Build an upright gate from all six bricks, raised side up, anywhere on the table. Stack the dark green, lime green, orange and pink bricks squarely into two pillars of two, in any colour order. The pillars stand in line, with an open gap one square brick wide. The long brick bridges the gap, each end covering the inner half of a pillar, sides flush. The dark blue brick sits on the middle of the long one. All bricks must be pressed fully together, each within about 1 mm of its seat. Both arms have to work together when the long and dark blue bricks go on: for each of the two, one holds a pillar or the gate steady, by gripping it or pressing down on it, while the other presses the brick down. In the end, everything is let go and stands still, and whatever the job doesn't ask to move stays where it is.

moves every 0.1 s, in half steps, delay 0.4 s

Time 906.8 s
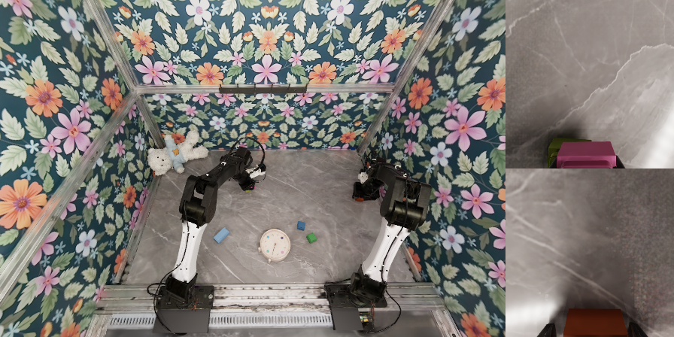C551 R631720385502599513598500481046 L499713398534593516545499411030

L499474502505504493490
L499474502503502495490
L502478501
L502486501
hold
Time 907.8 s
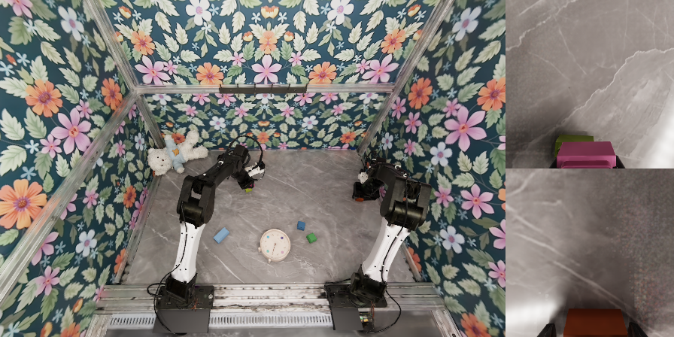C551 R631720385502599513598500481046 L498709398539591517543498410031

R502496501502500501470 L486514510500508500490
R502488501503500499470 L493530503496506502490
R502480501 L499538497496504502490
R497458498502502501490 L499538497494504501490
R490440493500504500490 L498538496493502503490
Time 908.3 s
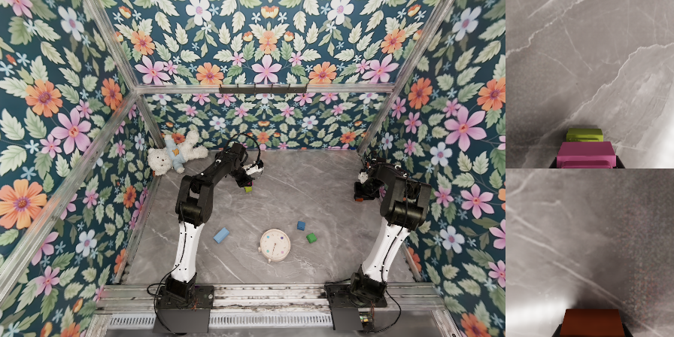C551 R631720385502599513598500481030 L496707400540590517540500408031

R453434463499524502490 L498540496493500503490
R417436438500542500490 L495540497493500503490
R382456411499556502490 L495540497492500502490
R373478403496566502490 L495540497492500502490
R380496403496574502490 L498540496492500502490
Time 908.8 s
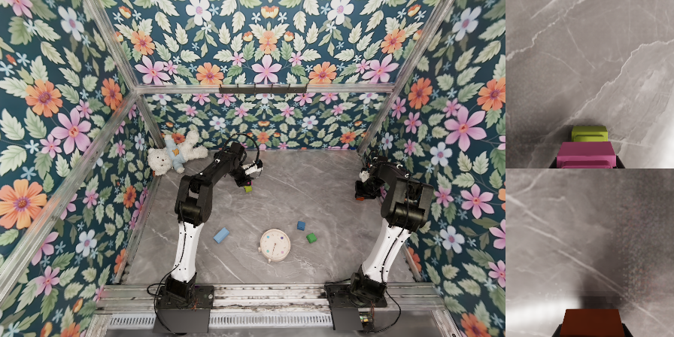C551 R630715384503599514598500479030 L496707400540590517537501407031

R388502406497580501490 L498538496493500503490
R389500407498582499490 L499528497
R390494409501584498490 L500512500
R391494405499586497490
R393498397497588498490
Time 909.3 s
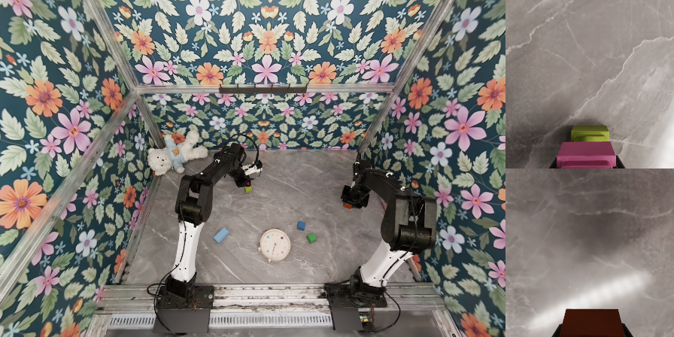C551 R605707366506599511587500451030 L495709400540590516538500407031

R404500400494584498490
R416502403493582495490
R448514428493564495490
R476526450493546493490
R500530468494530491490
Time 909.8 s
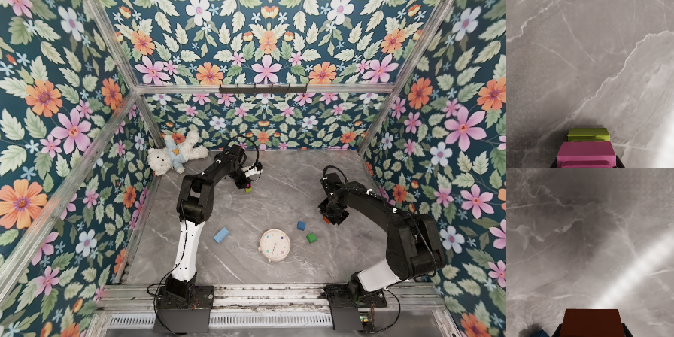C551 R578705348508599509561503421030 L495712400540591515538499407031

R505526479496520492490
R502524487496510492490
R502524489496506492490
R505520493496502492490
R510520492496502492490
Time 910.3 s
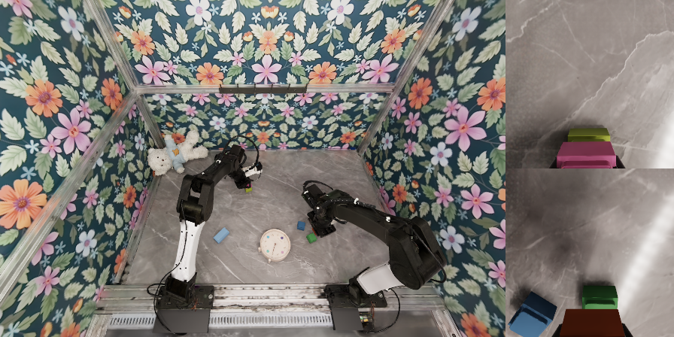C551 R567706338509599505536501407030 L495712400540591515538499407031

R510518492494500491490
R512516494494500491490
R512514494494500491490
R512514494494500491490
R509512494496500492490
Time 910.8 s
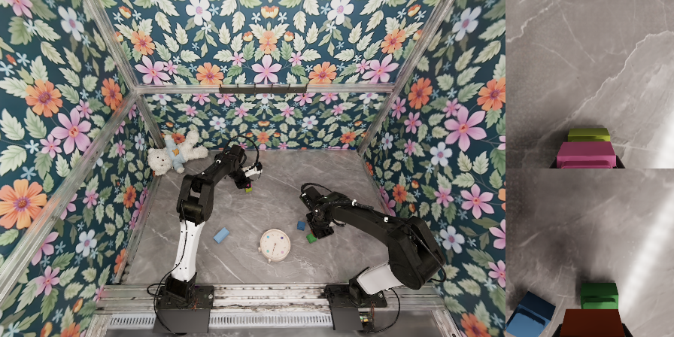C551 R566708337509599505532502405030 L495712400540591515538499407031

R506506495496500495490
R506504495
R503502495
R503500495
R502500497
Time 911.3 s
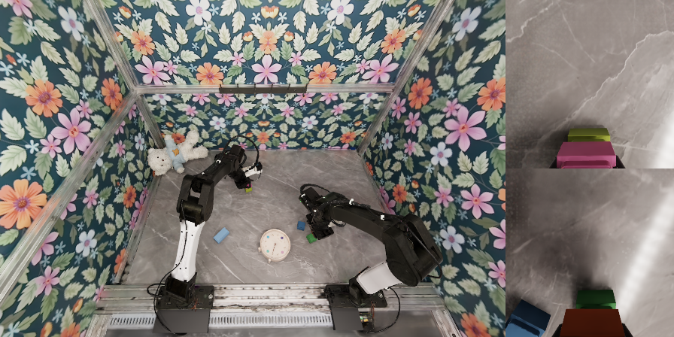C551 R566709336511599504532500405030 L495712400540591515538499407031

hold
hold
hold
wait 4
R488502499500494500490 L499508497
R478504497500490500490 L498516496497500501490
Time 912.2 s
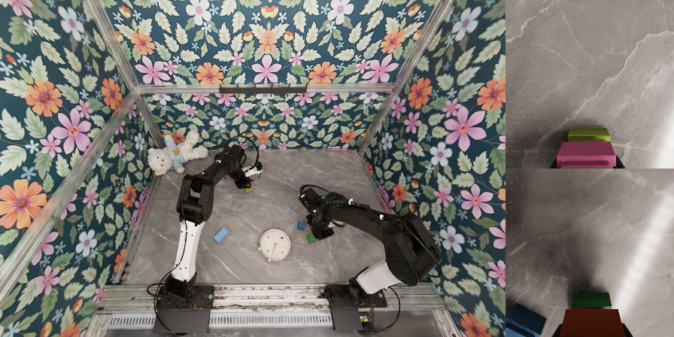C551 R567710336513599503532499405030 L495712400540591515538499407031

R478508497502490501490 L498520496496500502490
R481510499502494501490 L500518500496500502490
R488512504 L498522499
R489516505 L499530497493500503490
R489514505 L498534496493500503490
R488508506505500503490 L497536493491500503490
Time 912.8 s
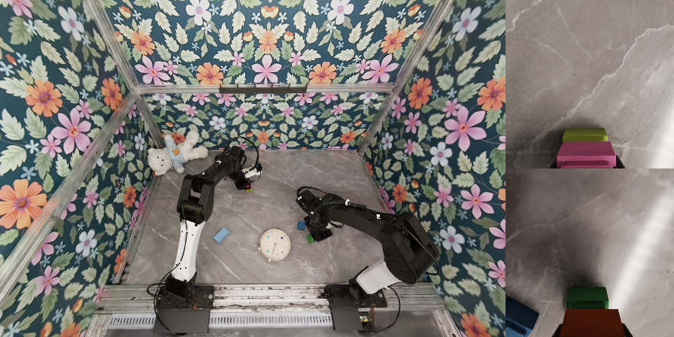C551 R565711334514599502536497407030 L495713399539591513537497407031

R488504506507500505490 L497530493493500503490
R488504506505500503490 L497530493493500503490
R489502505505500503490 L498514496499500502490
R490500508505500503490 L500498500504500501490
R490500508505500503490
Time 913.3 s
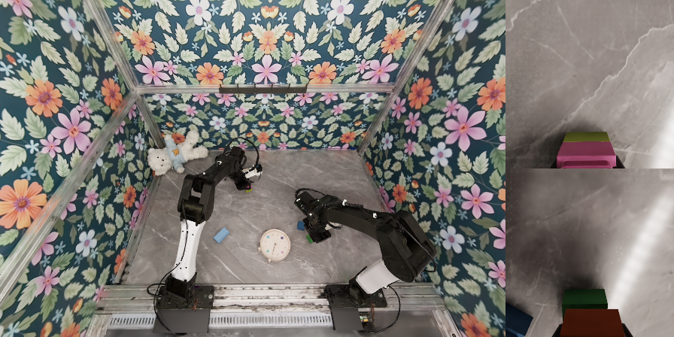C551 R565713334514599501536496407030 L495715400539591513537497407030

R492500509505500503490
R493500507
R495500504 L498500496
L497500498
L497500498
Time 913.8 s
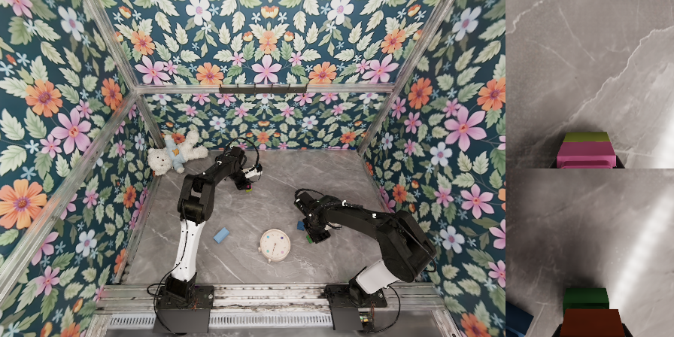C551 R564713334514599502536496407030 L495715400540591514537498407030

hold
hold
hold
hold
R501504498498500499490 L498490499
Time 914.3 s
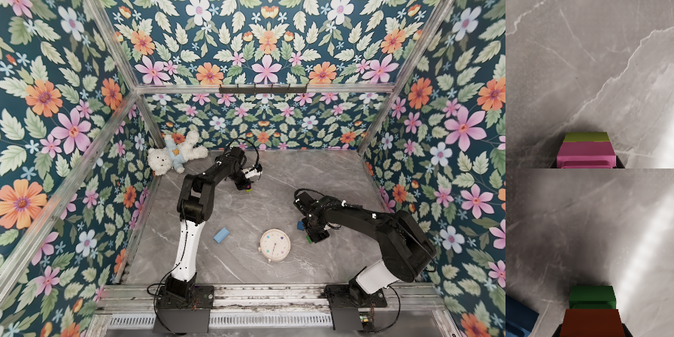C551 R563713335513599503537498407030 L495715400540590515537499407030

R502508497497500498490 L498482499
R503514495493500495490 L498458496500494500490
R506518492492500494490 L496436492498488499490
R506522492490500493490 L490428472498454499490
R508522488490500493490 L490422454502420497490
R509524487488500492490 L491428445509394494490
R509522487488500492490 L502434462517380493490
R509522487488500492490 L501456481521374490490
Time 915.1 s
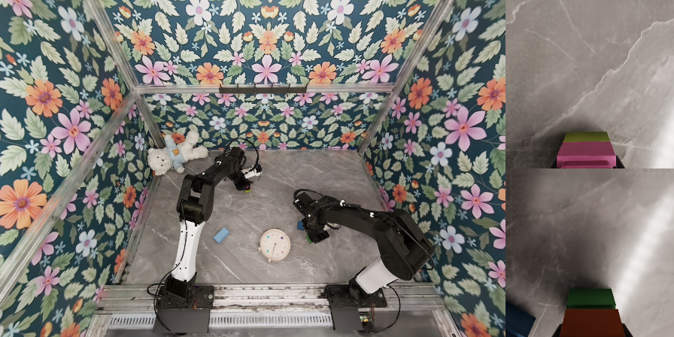C551 R563714334513599502537497407030 L494715399538592514538499408030

R509522487488500492490 L494478488521370490490
R505510493498500499490 L492500502520396489490
R499500502508500506490 L496512517521424488490
R499500502508500506490 L503504531521452488490
R499500502505500503490 L504506532517472490490
